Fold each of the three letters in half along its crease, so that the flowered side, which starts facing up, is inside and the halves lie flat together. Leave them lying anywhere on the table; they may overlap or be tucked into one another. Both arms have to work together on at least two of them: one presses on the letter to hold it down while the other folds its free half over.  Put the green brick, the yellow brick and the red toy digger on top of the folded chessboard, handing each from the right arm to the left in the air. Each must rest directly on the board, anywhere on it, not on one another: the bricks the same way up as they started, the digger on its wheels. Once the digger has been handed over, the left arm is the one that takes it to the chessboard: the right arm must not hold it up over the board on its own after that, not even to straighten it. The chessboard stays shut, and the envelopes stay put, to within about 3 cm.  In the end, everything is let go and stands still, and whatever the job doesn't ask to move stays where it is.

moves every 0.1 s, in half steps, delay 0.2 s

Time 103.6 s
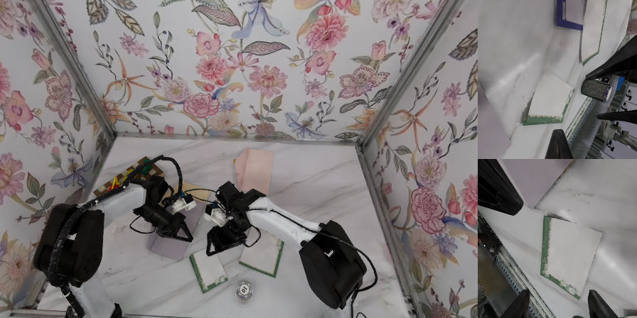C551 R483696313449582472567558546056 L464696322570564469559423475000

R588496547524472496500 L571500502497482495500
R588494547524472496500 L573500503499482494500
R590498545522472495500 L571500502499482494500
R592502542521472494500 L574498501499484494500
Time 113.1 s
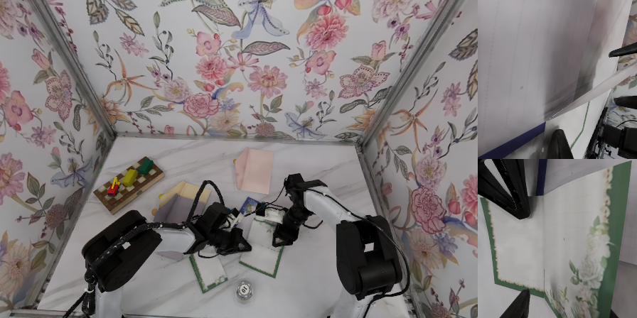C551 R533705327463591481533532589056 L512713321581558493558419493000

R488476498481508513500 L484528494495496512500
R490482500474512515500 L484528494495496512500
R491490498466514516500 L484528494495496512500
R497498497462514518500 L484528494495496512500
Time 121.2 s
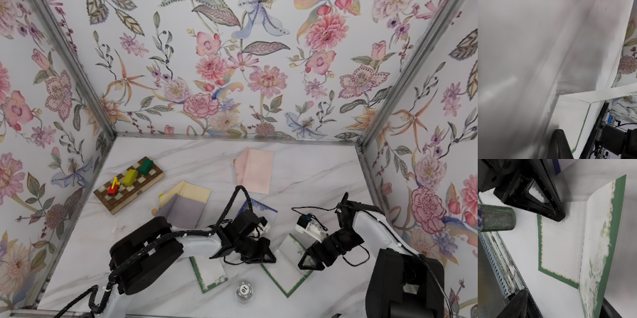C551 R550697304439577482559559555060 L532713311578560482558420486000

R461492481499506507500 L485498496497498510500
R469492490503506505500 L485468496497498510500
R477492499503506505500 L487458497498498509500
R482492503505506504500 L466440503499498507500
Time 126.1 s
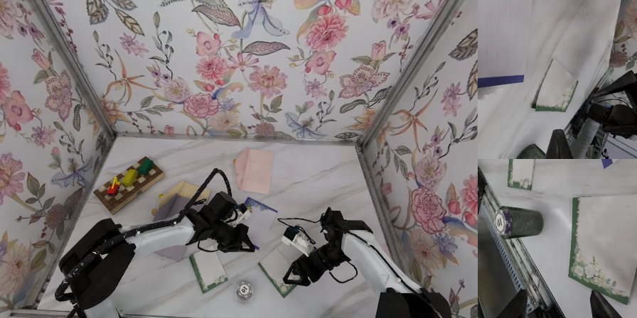C551 R539695295436575482558562552059 L514696315575563481562422487000

R496512593510490490500 L503498521501488498500
R496514593512488489500 L502498523501486498500
R498514594515488489500 L501500524500486500500
R498514594515488489500 L500502526500484500500
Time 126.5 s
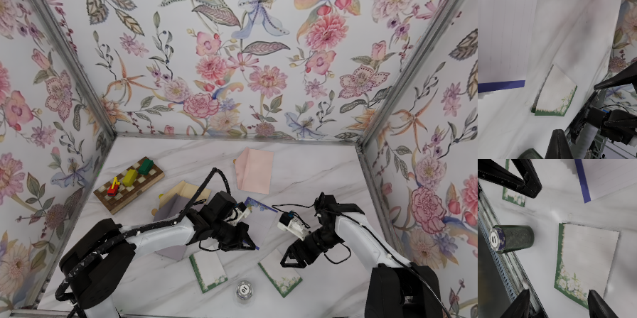C551 R537694308439578483557558558056 L514696316576563485562422490000

R499516592515488489500 L500504526500484500500
R497516591513486487500 L500502528500484500500
R497518591512486489500 L498504527500484500500
R499518590512486489500 L497504529500484500500
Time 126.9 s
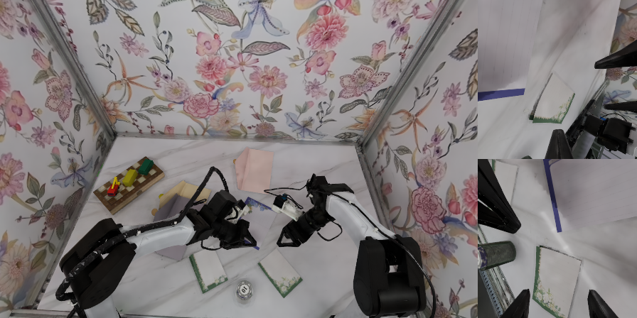C551 R536694321444581485557552564056 L515696319577563489563422493000

R500518585510486488500 L497502529500482500500
R499518582510484488500 L496502530500482500500
R499520582507484488500 L496502530500482500500
R499522582507484488500 L496504530500482500500
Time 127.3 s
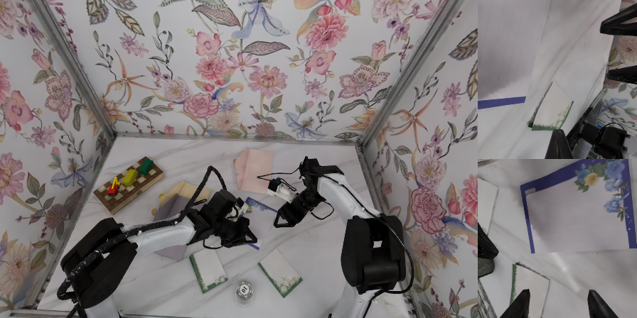C551 R535694339449585489556542571056 L516696322577563495563422497000

R501524581507486488500 L496504530500482500500
R500524578506486487500 L496504530500484500500
R501524571506486487500 L496504530500484500500
R502526548502488488500 L497502526500486500500
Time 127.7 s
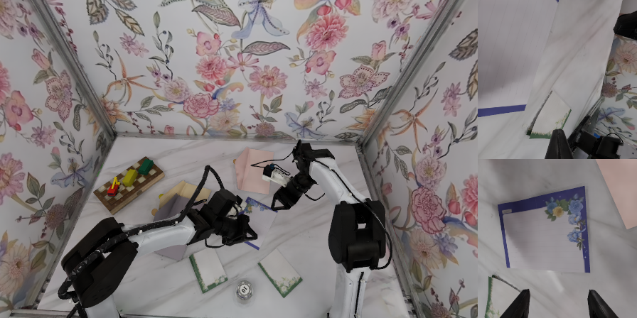C551 R534694354454588493554534577056 L516696325577563500563423502000

R497536532500488490500 L498512524501488498500
R494544523498488490500 L498520524501488498500
R493542521499490492500 L498522522501490498500
R493544505499492494500 L494524516500492500500
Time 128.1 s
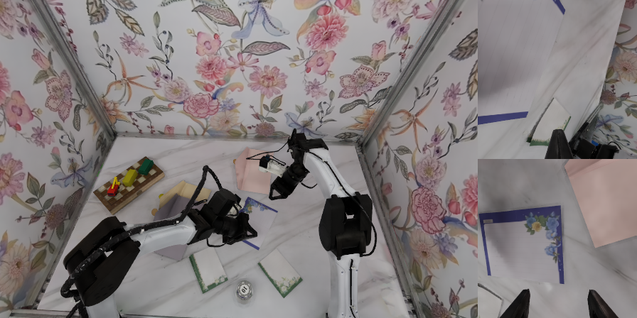C551 R533694364458591495551528581056 L516697327577564504563423505000

R496544489498494496500 L494520513
R497542487 L494518511
R495532491 L492518509
R494516498506498499500 L492518509
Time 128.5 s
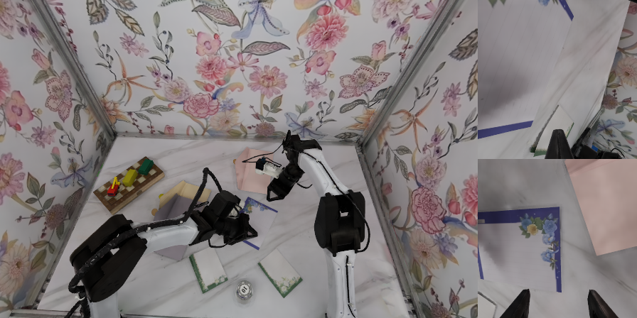C551 R532699363461591491550529582056 L517701329577564505563423507000

R494510498507498501500 L494516511
R494506498508500499500 L495516509
R494502501508500499500 L494514508
R496500505507500501500 L494510508
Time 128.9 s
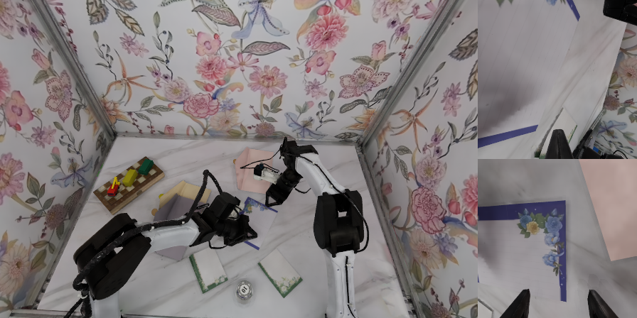C551 R531704361461591489549530582056 L517703329577564505563423507000

R499498507507500501500 L494506508
R502498507507500501500 L494504508
R502498504 L492504506
R502498504 L492504506
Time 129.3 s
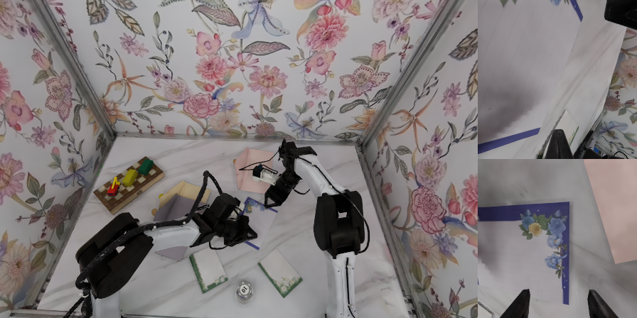C551 R530704361461592490549529582056 L517704329577563506563423507000

R502496504 L492504506
R502496504 L496502505
hold
hold
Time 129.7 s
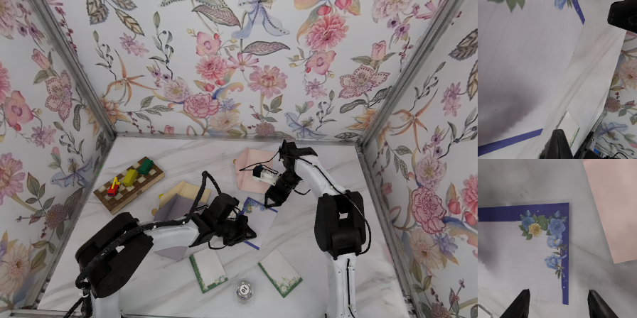C551 R530704361461592492549528583056 L516705329577564507563423508000

R503504500
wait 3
R496504499 L496502499
R492504501498498499500 L492506501
R490520497 L493522499
R488534495 L496534502
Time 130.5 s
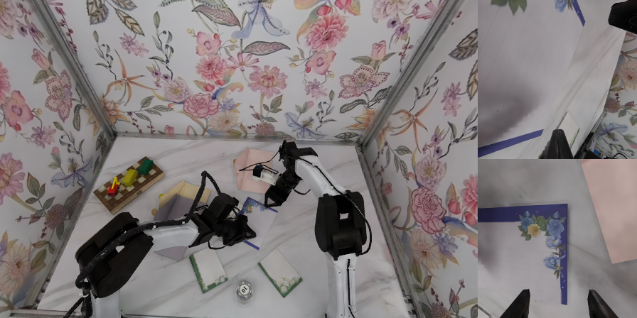C551 R530704361461592493549527583056 L516705330577564507563423508000

R486546491 L500544500
R488550490 L502546501
R487546494 L505534504
R488540498 L506526505504502495500
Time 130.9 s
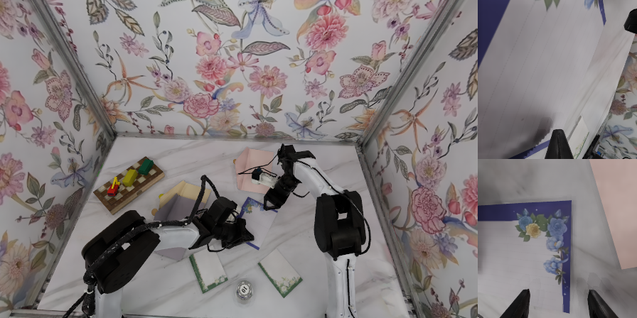C551 R529708360462592491548528583056 L514712329576565506564424509000

R489528501 L500528500
R487528500 L495526496
R485526496 L489526494496500507500
R483524489 L488526493496500507500
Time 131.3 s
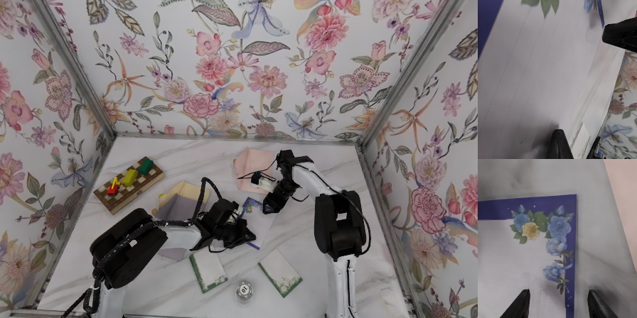C551 R529711358461592492548527583055 L516713331579561508560420506000

R480522483 L488526493496500507500
R479522478 L488526493495500509500
R479518475494498501500 L489526491494500508500
R483516473493498499500 L489524491495500509500
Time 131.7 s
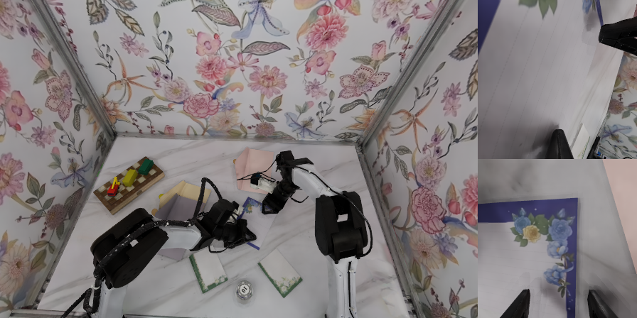C551 R528711358461592495548525584055 L516713331580560508560420505000

R485510474493500499500 L489524491495500509500
R485508474492500501500 L489524491495500509500
R486502476492500501500 L488524493495498509500
R487496479493500499500 L489522494496498507500
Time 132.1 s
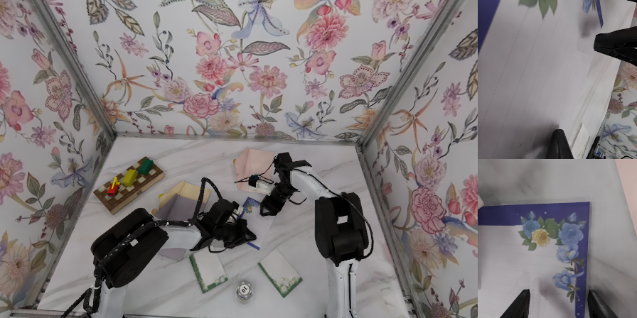C551 R526711356461592495548524584055 L516713331580560508559420505000

R486490476492500501500 L489522494496498507500
R485484474492498501500 L489522494496498507500
R484480472492498501500 L488522493495498509500
R483478470490498502500 L488524493495498509500
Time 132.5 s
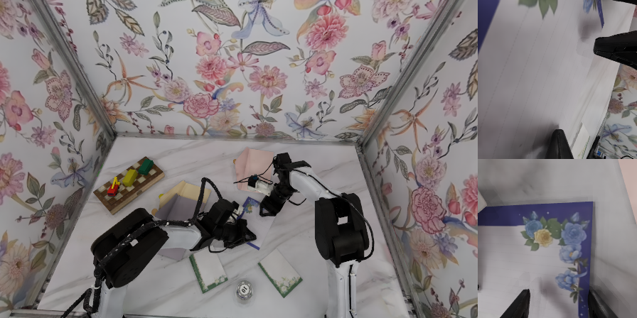C551 R526711356462592496549524584055 L516713331580560508559420505000

R481476469490498502500 L489522491495498509500
R483476473492498504500 L489522494496498507500
R488474483495500503500 L489522494496498507500
R489474488 L489522494496498507500
